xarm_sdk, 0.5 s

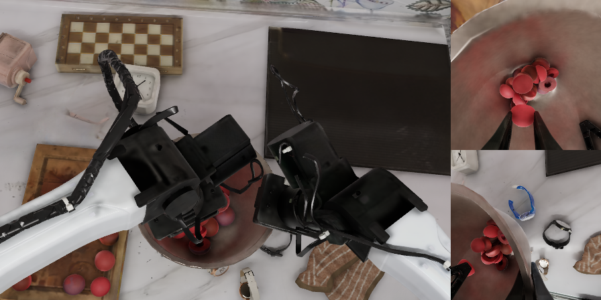R 232 -138 159, 30 26 -92, -18 -93 -32, 8. L 228 -21 164, 17 -13 -98, 42 -89 19, 27. Camera -4 -7 863, 42 -9 -90, -4 -100 8
right.set_servo_cartesian([231.8, -137.7, 159.4, -160.9, -13.7, -15.6])
right.set_gripper_position(66)
left.set_servo_cartesian([227.6, -20.7, 163.9, 169.1, -5.6, 26.2])
left.set_gripper_position(227)

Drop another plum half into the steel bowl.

right.set_servo_cartesian([231.9, -137.7, 159.5, -160.8, -13.7, -15.6])
right.set_gripper_position(0)
left.set_servo_cartesian([230.1, -21.0, 163.9, 168.7, -6.4, 26.5])
left.set_gripper_position(222)
